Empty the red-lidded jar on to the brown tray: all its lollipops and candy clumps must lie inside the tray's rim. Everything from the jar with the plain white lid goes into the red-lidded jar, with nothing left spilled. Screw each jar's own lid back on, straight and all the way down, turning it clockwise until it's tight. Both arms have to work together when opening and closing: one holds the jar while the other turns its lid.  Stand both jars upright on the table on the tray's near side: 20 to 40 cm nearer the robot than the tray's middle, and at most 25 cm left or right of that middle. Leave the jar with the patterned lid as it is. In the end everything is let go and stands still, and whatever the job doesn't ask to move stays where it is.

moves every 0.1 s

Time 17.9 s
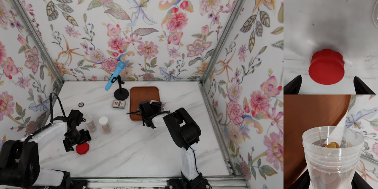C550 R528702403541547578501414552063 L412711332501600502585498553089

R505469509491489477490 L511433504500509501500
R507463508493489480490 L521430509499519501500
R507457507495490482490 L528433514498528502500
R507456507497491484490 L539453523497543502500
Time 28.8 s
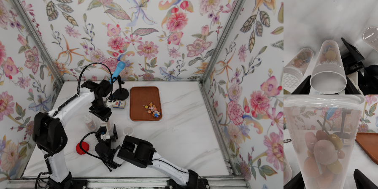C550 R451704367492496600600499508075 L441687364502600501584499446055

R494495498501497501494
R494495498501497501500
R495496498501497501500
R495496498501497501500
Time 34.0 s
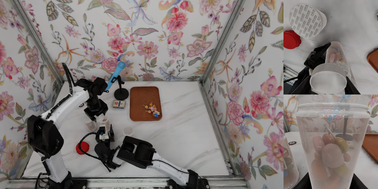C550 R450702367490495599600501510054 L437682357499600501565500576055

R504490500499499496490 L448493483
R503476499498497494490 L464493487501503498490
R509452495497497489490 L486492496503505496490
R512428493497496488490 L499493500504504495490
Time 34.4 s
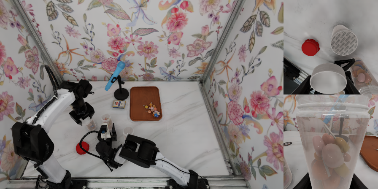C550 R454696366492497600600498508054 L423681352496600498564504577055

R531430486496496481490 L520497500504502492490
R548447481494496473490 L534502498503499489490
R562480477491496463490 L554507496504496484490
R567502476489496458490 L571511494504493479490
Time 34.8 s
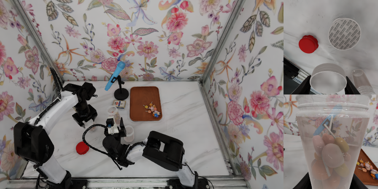C550 R471674360492501600598483508054 L429685349498600496565504576055

R570513475488496456490 L577518495504491475490
R571514474488496456490 L578523498504489474490
R567518475486495449490 L569523503505489475490
R564523476484495441490 L563519507505490477490
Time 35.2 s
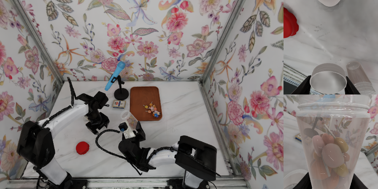C550 R494673353494513599586450511054 L446695344511599496560497580055

R549530481483496440490 L547507511506492480490
R538535485483496442490 L535497512505494484490
R524532490487497455490 L526493511504496487490
R516522493490497469490 L522491508503498489490
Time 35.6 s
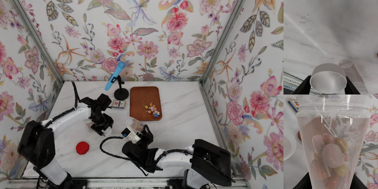C550 R502679350501525597557421520054 L452698346517598500555491583055

R510513495494498481490 L520492505502500490490
R506508496496498487490 L519492504502500490490
R504506497497499490490 L516492503501500491490
R503505497497499491490 L512493502501500493490
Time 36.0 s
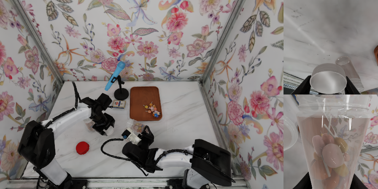C550 R503681350502528596550416523054 L455698346523597500553487584055

R503504498498499493490 L507494501501501496490
R501502499499499496490 L504495501
L502496501
L500496502
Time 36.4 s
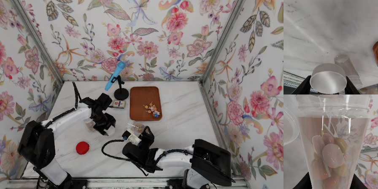C550 R504682350503529596545414524054 L457697346525597500553486583055

L500497502
L500497502
L499498501
hold
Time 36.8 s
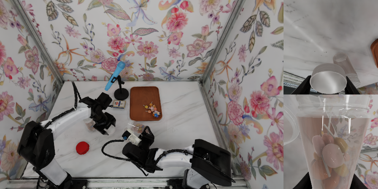C550 R504682350503529596545414524054 L457696347526597501553485583055

hold
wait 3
R504504502499499497490 L505506501
R509509504499498493490 L510510501
R513512504498496487490 L514515500
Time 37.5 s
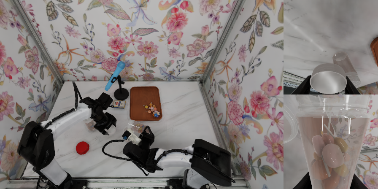C550 R505683350504528596542412524054 L459696346527596502555483582055

R516514504497494482490 L516520500
R511506505497491477490 L514523501498498501490
R506498506497490475490 L512524500497497502490
R500491507497489473490 L508522500497497502490
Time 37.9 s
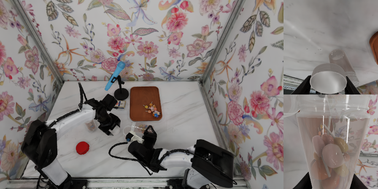C550 R508684352506530595520406528054 L464698347528596503555482581055

R498489507497489472490 L506520499497497503490
R495488507496489471490 L502517499497497503490
R492485508497489472490 L499516499497497503490
R489484508497490475490 L498515499497498503490
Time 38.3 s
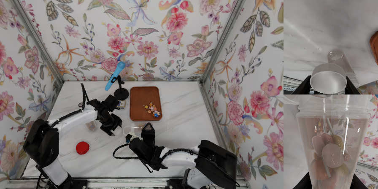C550 R507682354506530595491405530054 L466699347528596503554481582055

R489485507497491476490 L497515499497498503490
R490488506497492479490 L497515499497498503490
R491490505497493481490 L497515499497498503490
R493493504497494484490 L497513498497499503490
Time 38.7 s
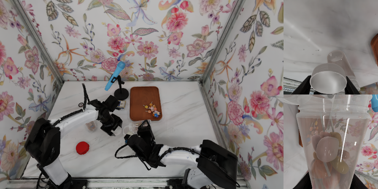C550 R504678355506530595472409530054 L466701347527596502554483583055

R493494504497495486490 L497509497498499502490
R493495503497495488490 L498504498
R493496504497495488490 L499502499
R492496503497496488490
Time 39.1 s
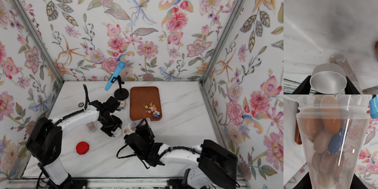C550 R502676356506530595461413530054 L465703347526597501553485583055

R491497503497496488490
R490497504497495487490
R490498503496495486490
R489500503496494483490
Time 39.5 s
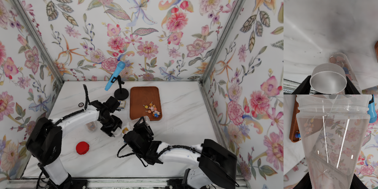C550 R500673357506530595452417529054 L465703347526597501553485583055

R487500503496494481490
R485501503495494478490
R485501503495493477490
R489502501496495482490
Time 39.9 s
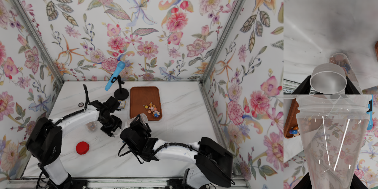C550 R496671359507530595439426528054 L465703347526597501553485583055

R494505499497496487490
R497508498497497490490
R498508498497498493490
R498508498497498494490
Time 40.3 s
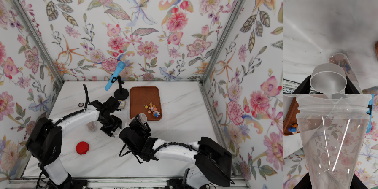C550 R495671359507531595434430527054 L465703347526597501553485583055

R498508499497498495490
R498506499498499496490
R497504499499499498490
R497502500
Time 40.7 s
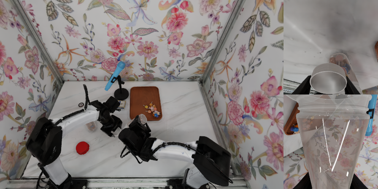C550 R495673358507532594431433528054 L465703347526597501553485583055

R499500500
hold
hold
R500490500500501512490 L490490500500501502490
R500481500501502524490 L480480501500502505490
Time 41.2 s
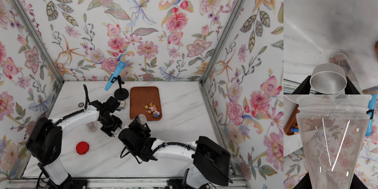C550 R494673358507532594433431528054 L464703346525597500554486583055

R492475502503504545490 L463463503501504509490
R485473503504506562490 L449446507503506512490
R471482506505507574490 L433442509504507514490
R462491508505508581490 L423447506503508515490
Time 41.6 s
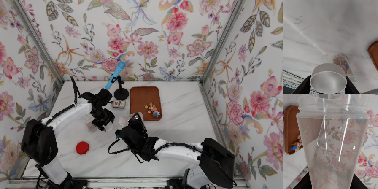C550 R491666359496530595477407528054 L451691351517599502557489581055

R453498509506508585490 L416460502500508515490
R449502510506508587490 L414470501499509515490
R442500510507508590490 L427477500499509513490
R438496511508508593490 L441478500500510510490
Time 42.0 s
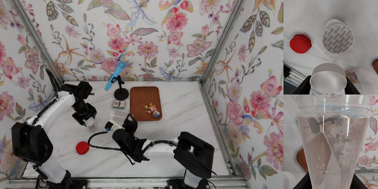C550 R478671362486520597546415524054 L426684353505600500560497580055

R431497513508508589490 L465481499501509507490
R430501513507509584490 L482484499502507504490
R438516512506508572490 L492488498502505503490
R448530510505507561490 L494489498502503502490
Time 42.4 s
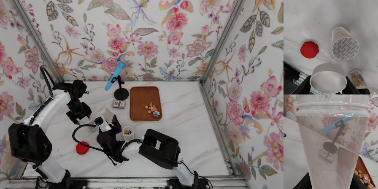C550 R456678366484504599592465516054 L420682353502600499565500576055

R469549507504506545490 L495489499502502502490
R483560504503505532490 L495489499503501502490
R494554502502504523490 L506489502503500501490
R497542501502503518490 L518492505
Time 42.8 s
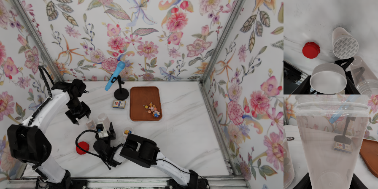C550 R449700368487499599598488512054 L420680353500600501566499575055

R499518500503502515490 L534495509
R500502499503501513490 L547500510
R502495499502501510490 L552506511498498501490
R502496498501501507490 L552510511496496501490
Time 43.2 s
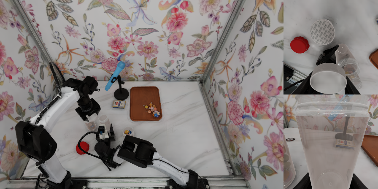C550 R449703368488497599599495511054 L434678357501600504569496572055

R502498499501501505490 L543512510497495501490
R502498499501501505490 L535512509497494501490
R501499499501500504490 L520511505497494501490
L510509504497495501490
